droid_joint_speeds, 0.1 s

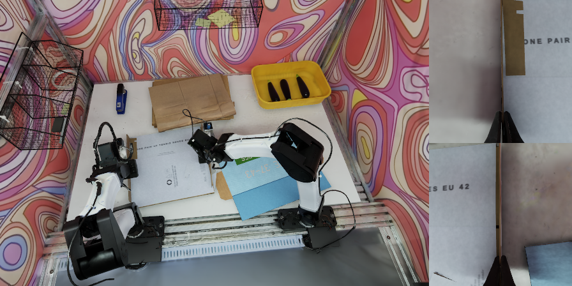R joints 59 112 70 -24 19 48, 272 37 38, 47 15 -87, 14 -99 -10, 2. L joints 14 55 20 -24 3 5, 221 351 44, 49 7 -87, 14 -99 0, 2. Camera -189 39 918, 50 -3 -87, -6 -100 0

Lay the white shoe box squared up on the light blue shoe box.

[0.07, -0.25, -0.19, -0.18, 0.03, 0.08, 1.00, -0.16, -0.45, -0.02, -0.57, -0.25, -0.13, 1.00]
